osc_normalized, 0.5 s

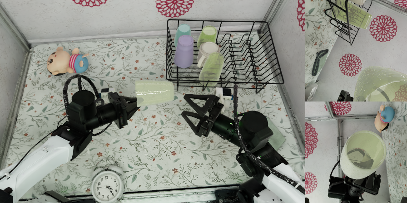R 241 -112 254, 62 79 -5, -6 -2 -100, 93. L 294 31 208, 42 -88 -23, 42 -4 91, 6. Camera -40 -3 835, 47 -1 -88, -7 -100 -2

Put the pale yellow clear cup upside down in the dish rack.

[-0.003, 0.003, -0.001, -0.006, 0.001, -0.004, -0.99, 0.003, 0.001, 0.002, 0.001, 0.003, 0.008, 1.00]
